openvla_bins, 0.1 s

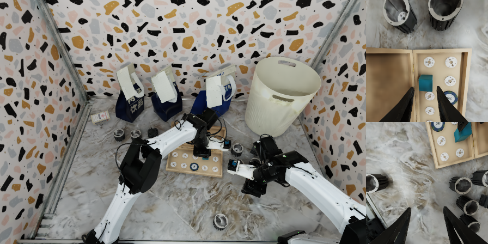R 236 229 815, -29 48 83, 36 -75 56, 64. L 102 130 944, 30 52 80, -12 85 -51, 43. Camera 868, 2 -63 -78

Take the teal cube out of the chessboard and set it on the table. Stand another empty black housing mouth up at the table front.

135 121 134 128 130 130 178 128 128 128 128 128 128 116
